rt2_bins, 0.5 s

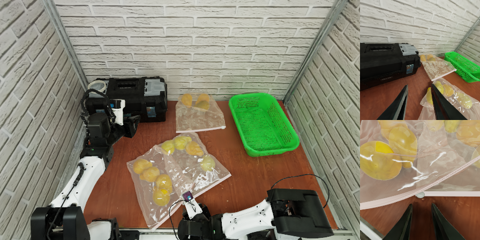R 115 13 22, 65 33 -69, 49 -87 5, 36. L 399 243 259, 87 -41 -28, -36 -91 21, 43. Camera -126 51 887, 63 0 -77, 1 -100 0

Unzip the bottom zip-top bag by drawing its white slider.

0 135 131 121 129 127 127 154 128 128 127 128 129 128 133
